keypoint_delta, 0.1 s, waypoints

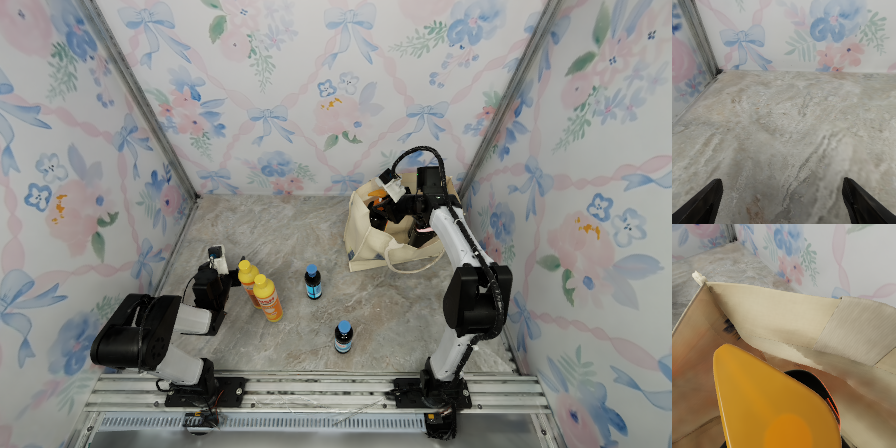R 143 640 600, -63 56 53, 63 -3 78, 35. L -349 795 489, -10 29 95, 100 2 9, 92. Camera 889, 1 78 63, 100 -1 0

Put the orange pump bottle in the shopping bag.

R498500497518497521474500468 L500500500
